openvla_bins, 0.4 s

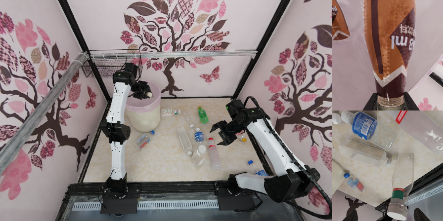R 263 143 710, -39 52 76, 43 83 -35, 65. L -108 -100 829, 48 22 85, 31 -95 7, 28. Camera 868, -1 -66 -75

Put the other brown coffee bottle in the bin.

128 128 128 128 128 128 189 128 145 169 110 119 131 65
